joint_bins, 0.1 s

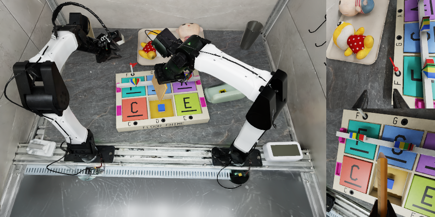R joints 51 97 92 -61 -1 32, 252 10 206, 24 33 -92, 36 -91 -23, 8. L joints 1 97 79 -46 40 74, 398 207 189, 35 -64 -69, -94 -24 -25, 28. Camera -197 -1 840, 45 1 -89, 2 -100 1

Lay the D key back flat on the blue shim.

136 123 116 136 142 112 0 128 144 147 110 125 139 81
